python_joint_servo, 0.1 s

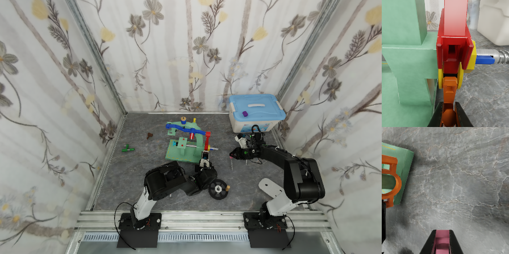R joints 3 93 49 -21 -35 3, 335 -192 65, 32 60 -74, 24 -80 -55, 15. L joints -64 118 46 46 -52 -23, 313 -27 63, 95 -15 -26, -15 -99 3, 15. Camera -126 60 897, 63 0 -78, 0 -100 0
right.servo_j([0.054, 1.626, 0.849, -0.363, -0.618, 0.045])
right.gripper.move(0.015)
left.servo_j([-1.109, 2.062, 0.810, 0.811, -0.906, -0.394])
left.gripper.move(0.015)

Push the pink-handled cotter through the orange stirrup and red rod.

right.servo_j([0.002, 1.627, 0.810, -0.124, -0.847, 0.238])
right.gripper.move(0.000)
left.servo_j([-1.104, 2.082, 0.814, 0.797, -0.891, -0.389])
left.gripper.move(0.000)
